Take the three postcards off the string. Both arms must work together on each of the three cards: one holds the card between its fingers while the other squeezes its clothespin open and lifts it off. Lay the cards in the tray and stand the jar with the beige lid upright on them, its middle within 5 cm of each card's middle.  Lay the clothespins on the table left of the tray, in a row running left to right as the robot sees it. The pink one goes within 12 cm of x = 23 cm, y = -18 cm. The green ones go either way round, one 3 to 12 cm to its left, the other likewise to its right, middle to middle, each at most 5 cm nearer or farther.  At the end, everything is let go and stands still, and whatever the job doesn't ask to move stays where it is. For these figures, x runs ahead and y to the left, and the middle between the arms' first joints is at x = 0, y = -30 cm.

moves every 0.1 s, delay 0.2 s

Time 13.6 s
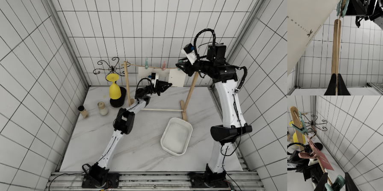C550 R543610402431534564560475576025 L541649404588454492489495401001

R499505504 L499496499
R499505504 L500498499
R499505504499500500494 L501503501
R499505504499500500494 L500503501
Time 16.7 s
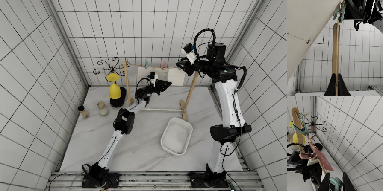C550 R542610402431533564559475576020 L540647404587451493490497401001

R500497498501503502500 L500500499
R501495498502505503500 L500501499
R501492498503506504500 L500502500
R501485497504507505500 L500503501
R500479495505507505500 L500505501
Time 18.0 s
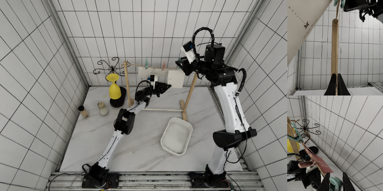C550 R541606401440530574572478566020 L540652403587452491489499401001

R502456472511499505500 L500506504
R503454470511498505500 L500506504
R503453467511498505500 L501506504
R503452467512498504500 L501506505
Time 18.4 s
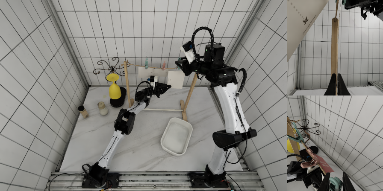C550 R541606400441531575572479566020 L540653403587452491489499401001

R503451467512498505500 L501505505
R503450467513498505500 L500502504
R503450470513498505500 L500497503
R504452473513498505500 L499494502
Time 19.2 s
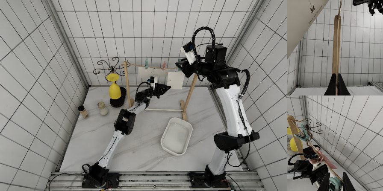C550 R540605396442533574572480566020 L540656404587451493490497401001

R503455478513498505500 L500496499
R502462483511498504500 L500496499
R500476492508498503500 L500496499
R497496501 L499496499
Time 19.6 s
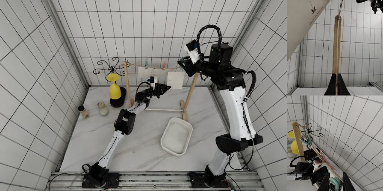C550 R542597391441526576573477564020 L540656404587451493490497401001

R497510507 L499496499
R497514509496500499500 L500497499
R498511506497500499500 L500497499
R499510506497500499500 L500497499
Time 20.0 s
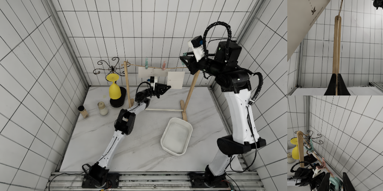C550 R542591389439519577572474564020 L540655404587451493490497401001

R499510506497500499500
R499508505
R500506503
R500503501
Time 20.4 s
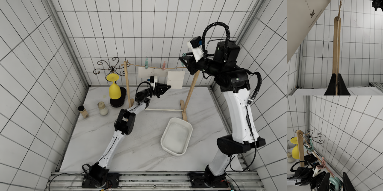C550 R541593390439520576572475564020 L540655404587451493490497400001

hold
hold
hold
hold
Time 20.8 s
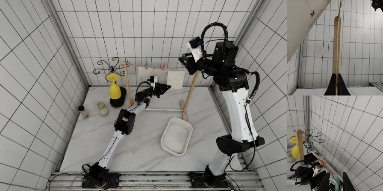C550 R541593390439521576572475565020 L540655404587451493490497400001

hold
R501498499
R501497499
R501497499
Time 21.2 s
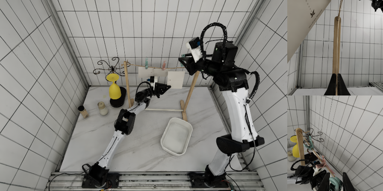C550 R541594390439522576572476565020 L540655404587451493490497400001

R501497499
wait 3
R500499497 L500501496500499501500
R500499494 L500501493500498501500
R500499485 L500502482497495502500
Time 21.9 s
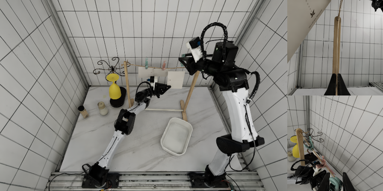C550 R541594390439522576572475565020 L540655404587451493491497401001

R500499476 L500496471497493502500
R501494464502501501500 L501493458498490502500
R502488458503501501500 L502489452503487501500
R506495462501502501500 L503494451506485501500
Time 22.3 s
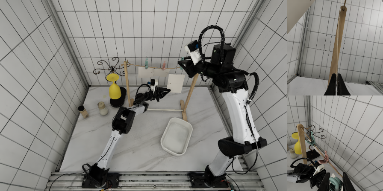C550 R541598386439527575571477566020 L541661398591459504496483402001

R510506470497503499500 L503500454507484501500
R514526480491505497500 L503506457500483507500
R516539487486506495500 L503509458492483513500
R519550489482507494500 L505508459483483521500
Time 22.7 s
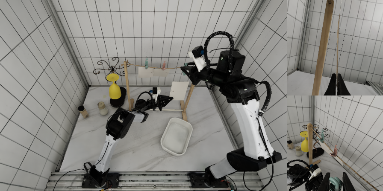C550 R543598376440527575572477566020 L543663381592464515508481402001

R522553489480507494500 L506509461476483527500
R525553488480507494500 L507519463470483532500
R526552487480507493500 L506536464464483537500
R525551485480507493500 L505554464460483540500
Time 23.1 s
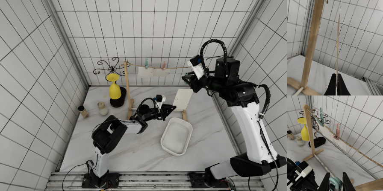C550 R548613374446545571574485565020 L545658364594487531525467409001

R524552485480506493500 L503565462457483543500
R525553484480506493500 L501564459457483542500
R525553484480506493500 L498559455458482541500
R523548484482505493500 L493556455463483536500
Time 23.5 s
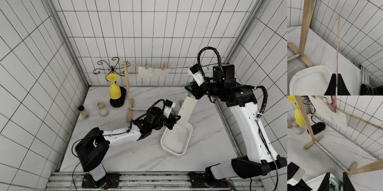C550 R554628371454562564577493563020 L550669349586534537550450429001

R520542484483505493500 L492556458466484533500
R516531486488503494500 L490557470473486528500
R512524488491502495500 L490550479479489522500
R509517490494501496500 L491532490487492514500
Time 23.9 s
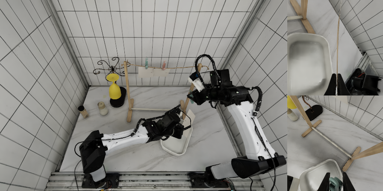C550 R560640369461574554581499559020 L551678335568568529572449452001

R506511492496500497500 L496517497493494507500
R505507493498500498500 L502508501497496502500
R505506494 L505506501498497501500
R504506494 L506506501
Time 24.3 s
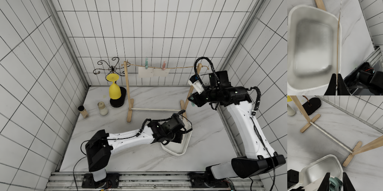C550 R561643368462577552581500558020 L548685331558577526579454461001

R504505494 L506505501
R503503494 L506505501
R503500495 L504503501
R502499497 L503500501
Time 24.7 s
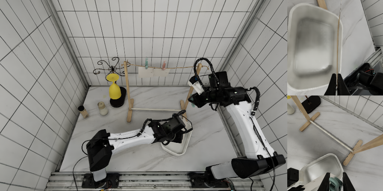C550 R562645367463578551581500558020 L548686332556579526581454463001

L503498501
L502498501
hold
hold
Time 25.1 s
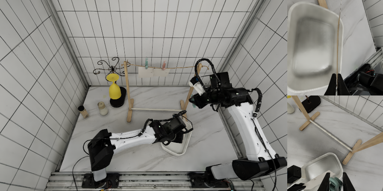C550 R562644366463578551581499558020 L549686332556579526581454464001

hold
hold
hold
hold
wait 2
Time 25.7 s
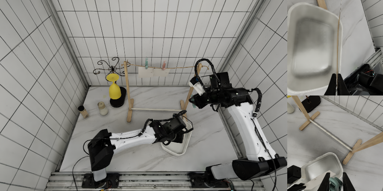C550 R562644366463578551581500558020 L549686332557578526581453463001

L500504500
L500508500
L499518500
L498529500500501501500
L497542499
L497549500500502501500
L499544501
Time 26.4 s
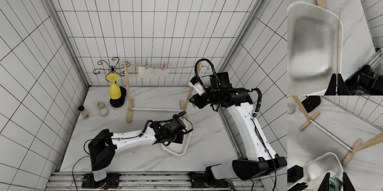C550 R562644366464578551581500558020 L550692332557578526580453463001

L500537502
L502523501501503498500
L501516501501503498500
L500511501500502499514
